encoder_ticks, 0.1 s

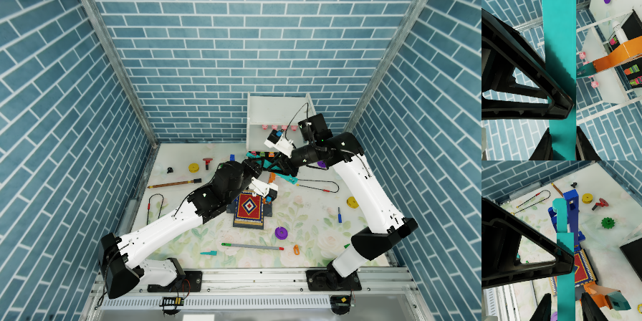R joints 27 95 118 -76 -32 -26, 291 -54 355, 20 71 -68, 92 -38 -13, 31. L joints -52 76 70 -5 -14 103, 302 -14 361, 78 -60 -18, 3 32 -95, 22. Camera -122 58 892, 63 -1 -78, -1 -100 0
2359,3123,3386,1181,1681,1754,31,1459,2910,2844,1994,1888,3225,22

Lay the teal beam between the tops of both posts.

2375,3107,3355,1230,1706,1778,31,1459,2910,2844,1994,1888,3225,0
